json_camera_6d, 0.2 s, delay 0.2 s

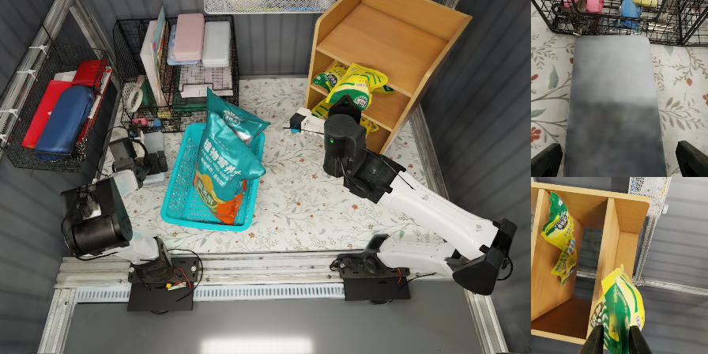R 187 -171 722, 23 -81 54, -10 -57 -81, 19. L -389 -59 1037, -9 -28 96, 99 -15 5, 89. Camera 936, -2 -46 -89
{"right": {"position": [0.187, -0.171, 0.722], "rotation": [-0.969, -0.129, 0.213, -0.102, -0.574, -0.812], "gripper": 0.019}, "left": {"position": [-0.389, -0.059, 1.037], "rotation": [-0.134, -0.948, -0.290, 0.987, -0.155, 0.050], "gripper": 0.089}}

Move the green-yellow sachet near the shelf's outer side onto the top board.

{"right": {"position": [0.202, -0.181, 0.693], "rotation": [-0.964, -0.220, 0.151, -0.018, -0.511, -0.860], "gripper": 0.006}, "left": {"position": [-0.389, -0.059, 1.037], "rotation": [-0.133, -0.947, -0.292, 0.987, -0.154, 0.050], "gripper": 0.090}}
